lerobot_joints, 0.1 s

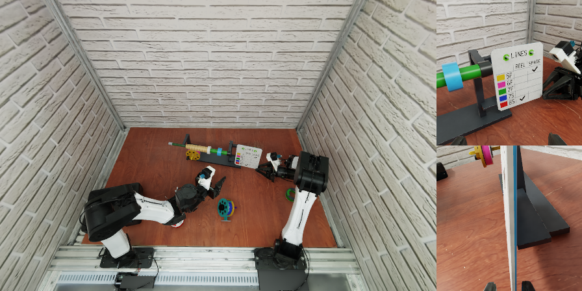R joints -19 132 76 -41 -80 -87, 404 -268 49, 30 94 -19, 92 -33 -20, 21. L joints -57 100 35 61 -18 -1, 290 -54 177, 77 -63 -7, -63 -78 0, 61. Camera -112 -58 881, 63 0 -78, 1 -100 0
{"right_j1.pos": -18.7, "right_j2.pos": 132.2, "right_j3.pos": 76.1, "right_j4.pos": -41.4, "right_j5.pos": -79.7, "right_j6.pos": -86.8, "right_grip.pos": 23, "left_j1.pos": -57.1, "left_j2.pos": 100.4, "left_j3.pos": 35.1, "left_j4.pos": 61.2, "left_j5.pos": -18.4, "left_j6.pos": -1.2, "left_grip.pos": 65}

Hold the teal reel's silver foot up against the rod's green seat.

{"right_j1.pos": -20.6, "right_j2.pos": 129.2, "right_j3.pos": 74.7, "right_j4.pos": -40.4, "right_j5.pos": -79.7, "right_j6.pos": -86.0, "right_grip.pos": 24, "left_j1.pos": -57.1, "left_j2.pos": 100.4, "left_j3.pos": 35.1, "left_j4.pos": 61.2, "left_j5.pos": -18.4, "left_j6.pos": -1.2, "left_grip.pos": 65}
